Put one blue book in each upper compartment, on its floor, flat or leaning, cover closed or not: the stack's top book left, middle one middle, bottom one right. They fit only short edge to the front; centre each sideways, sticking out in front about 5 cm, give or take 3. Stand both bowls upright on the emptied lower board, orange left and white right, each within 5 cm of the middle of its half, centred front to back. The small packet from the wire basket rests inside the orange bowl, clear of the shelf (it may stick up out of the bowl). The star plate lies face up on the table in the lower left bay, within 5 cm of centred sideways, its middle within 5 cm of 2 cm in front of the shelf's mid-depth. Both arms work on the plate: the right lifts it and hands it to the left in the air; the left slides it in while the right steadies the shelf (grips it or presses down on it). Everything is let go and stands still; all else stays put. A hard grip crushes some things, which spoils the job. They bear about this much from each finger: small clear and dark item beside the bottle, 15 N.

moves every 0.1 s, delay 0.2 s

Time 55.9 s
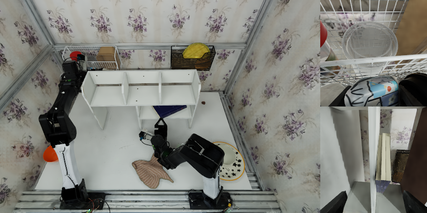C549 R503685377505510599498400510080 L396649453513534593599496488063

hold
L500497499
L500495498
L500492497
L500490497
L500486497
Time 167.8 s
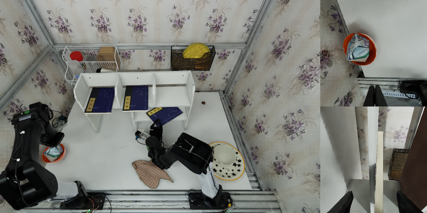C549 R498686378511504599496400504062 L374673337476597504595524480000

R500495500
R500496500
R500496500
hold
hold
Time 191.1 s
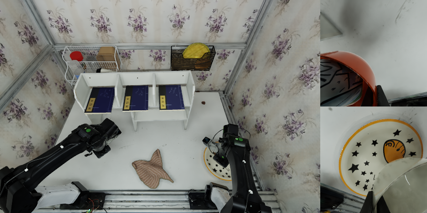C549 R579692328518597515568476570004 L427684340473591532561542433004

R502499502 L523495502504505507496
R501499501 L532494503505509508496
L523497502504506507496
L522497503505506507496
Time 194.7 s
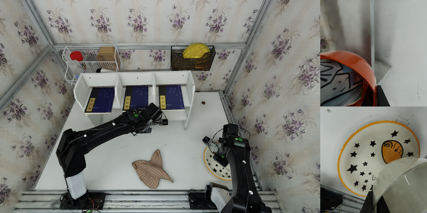C549 R579692329519597516568475569004 L481677375498578563503563422004

L502507505
L502507505
L501507505
L501506505
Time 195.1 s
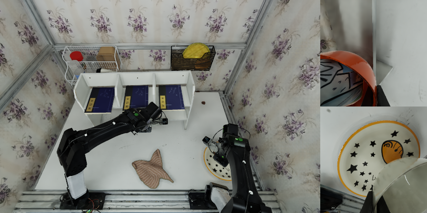C549 R579692329519597516568475569004 L481678376498578562502562422004

L500503504
L499500503
L499499502
hold
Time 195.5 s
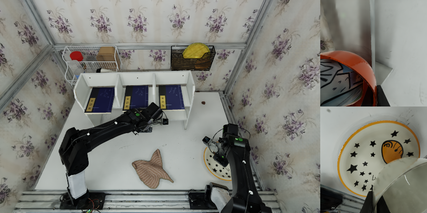C549 R579692329519597516568475569004 L482679377498578562502562422004

hold
hold
L500496503508499501538
L500493505515499501538
L500492506521499501526
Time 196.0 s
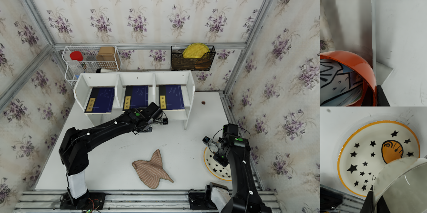C549 R579692329519597516568475569004 L482679378498578563502563422010

L499490503523500501500
L503479504527500498500
L504472506529500496500
L504469506530499495500
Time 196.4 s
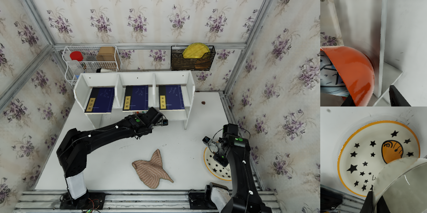C549 R579692329519597516568475569004 L481680381495565576502576435041

L504468506530499494500
L503472504528500495500
L502476501525501497500
L502482505518502499500
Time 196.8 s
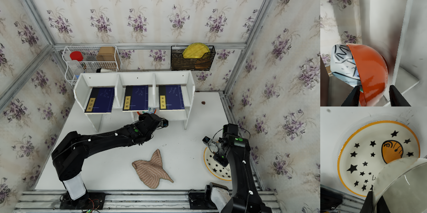C549 R579692329519597516568475569004 L482676383496544590503590456041

L502486510513502501500
L501490518508502501500
L499501522503502502500
L496506523500501503500
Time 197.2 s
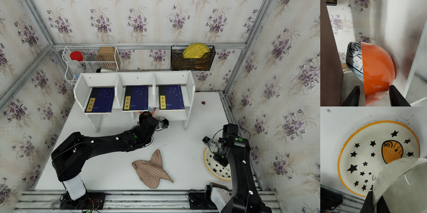C549 R579692329519597516568475569004 L482673385497529596502596471041

L499504521
L502500509500502501500
L503500499500501501500
L504501480
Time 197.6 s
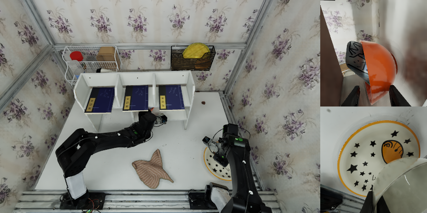C549 R579692329519597516568475569004 L480673393494527596499596473041

L504500465
L503500454
R491497502501497498497 L502497448498505499500
R482494503502493495497 L499494449498508497500
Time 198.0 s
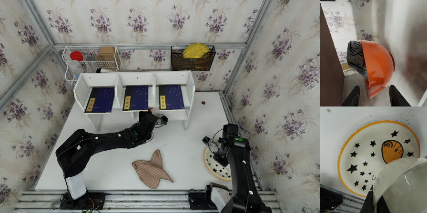C549 R579692329519597516568475569004 L481674389494526596498596473041

R478493503503492494497 L497496455498508496500
R475491504505492494497 L492501457497513497500
R472490506507492494497 L489506459495519499500
R467488509508491494496 L484510458494524500500
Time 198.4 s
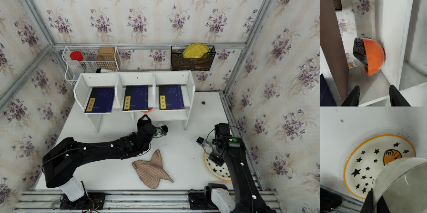C549 R572690330521596521559471576004 L481671375502527596497596473041

R466487511509491494497 L487508459494528499500
R480490509508497495497 L496506470495523499500
R480491509508497495497 L496509472495523500500
R476490511509495495497 L494514471494524501500
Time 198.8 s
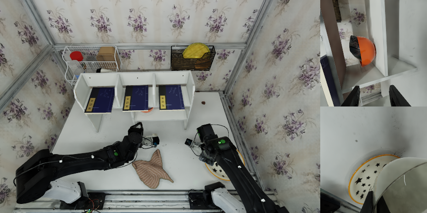C549 R559687333520593532543462582004 L475672363520531593492595470041

R475490512509494496497 L490517471494522502500
R472489514510494497497 L488514470494522502500
R470488516511493498497 L487515469494523503500
R471488516511493498497 L487519470494521504500
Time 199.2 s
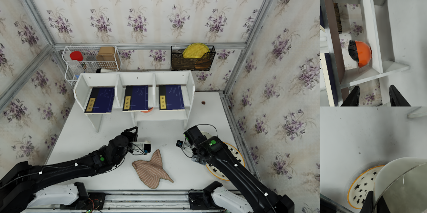C549 R550684334520590540533456584004 L470673357536533587488594469041

R468487518512492499497 L486523466493523505500
R467486520513492499497 L488525463492526505500
R470488519512492500497 L490527465492524505500
R468487522513491501497 L492528461491526505500
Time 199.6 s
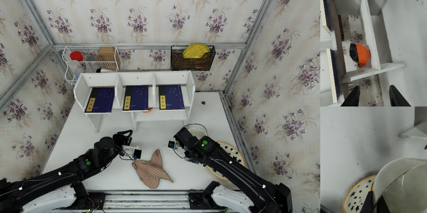C549 R540682337516586549521449583004 L464673352548534581483594470041

R466486524514489502497 L494531457489529506500
R469487522512490501497 L494530461489526505500
R467486527513487501497 L493529459490526504500
R466486531514485502497 L492529456490528504500
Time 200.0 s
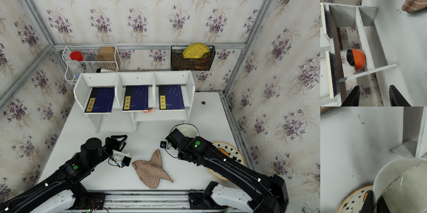C549 R530679341509581557513442580004 L458674346560538570475593471041

R471488541513485501497 L486528460492525505500
R477491549511487501497 L486524463494524505500
R484494543508490500497 L494521467495521503500
R490495544506493500497 L503517471495518501500
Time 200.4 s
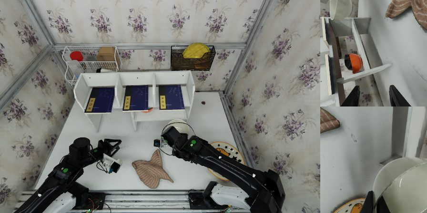C549 R523677346501577564504436577004 L452676341568541561469591474041

R491494545504494499497 L509511476496514499500
R494495539504496500497 L509509480496511498500
R494496537503497500497 L507508484496508498500
R493497531503496501497 L506507485496507498500
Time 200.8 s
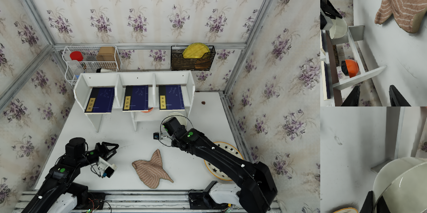C549 R522678360500575566498434575004 L448679337572545553461589477041

R493496532503497501496 L506507486496506498500
R494496528504498502497 L504507489496505498500
R495497524503498502496 L503508492496503499500
R495498522503498502497 L501507495497501500500
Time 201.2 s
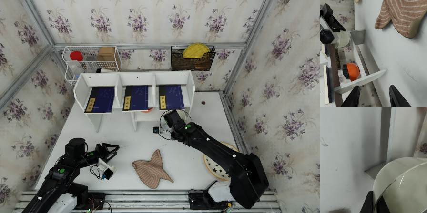C549 R521679368501575566496434575004 L449679335575544549461590478041

R496498521503499501497 L501504498
R496499519503499501497
R497498518503499501497
R498498519503499502497
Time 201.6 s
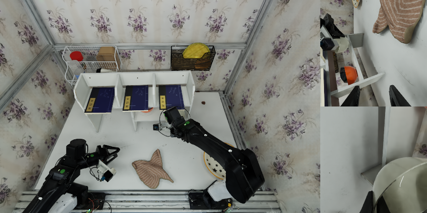C549 R521679372501576566495435575004 L450681333576545546461589476041

R498498519503499502496
R497498516503499502497 L499500502
R496497512503499502497 L498500502
R496497510503499501497 L499500502
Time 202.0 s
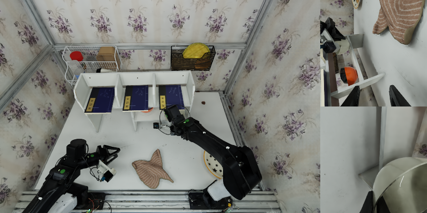C549 R521680375501576565495435576004 L450681333576545546461589476041

R497497510503499501497
R497498510503499501496
R497498509503499501497
R498498508
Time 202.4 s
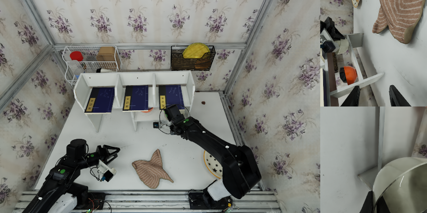C549 R521679375500575566495434575004 L450681333576546546461589476041

R499498506
R499498504
R499499502
hold
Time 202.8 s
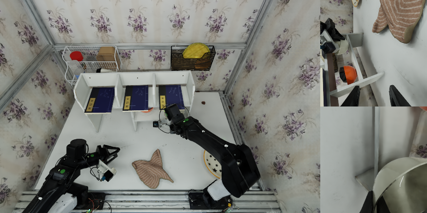C549 R521679377500574567495433574004 L450681333576546547461589476041

hold
hold
hold
R500496503507501501539
R499492507515501502539
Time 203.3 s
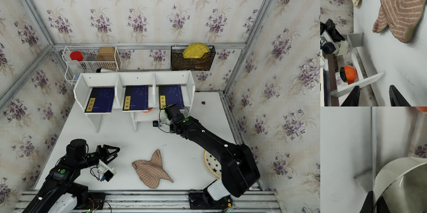C549 R520679378499574568495432573004 L450681333576546547461589476041

R499488508522502502525
R502485507525502502500
R500479508528502503500
R499474509530502504500
